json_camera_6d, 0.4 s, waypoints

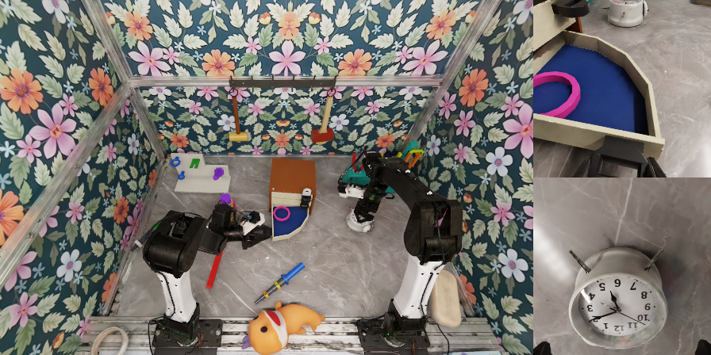R 363 123 935, 1 64 77, 50 -67 55, 92. L -4 202 921, 92 6 38, 21 74 -63, 35. Camera 889, -1 -64 -77
{"right": {"position": [0.363, 0.123, 0.935], "rotation": [-0.865, -0.383, 0.323, 0.501, -0.670, 0.548], "gripper": 0.092}, "left": {"position": [-0.004, 0.202, 0.921], "rotation": [0.317, -0.665, -0.676, 0.213, 0.745, -0.632], "gripper": 0.035}}

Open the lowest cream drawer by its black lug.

{"right": {"position": [0.363, 0.122, 0.934], "rotation": [-0.865, -0.382, 0.324, 0.501, -0.670, 0.548], "gripper": 0.093}, "left": {"position": [-0.004, 0.202, 0.921], "rotation": [0.321, -0.654, -0.685, 0.200, 0.754, -0.626], "gripper": 0.056}}
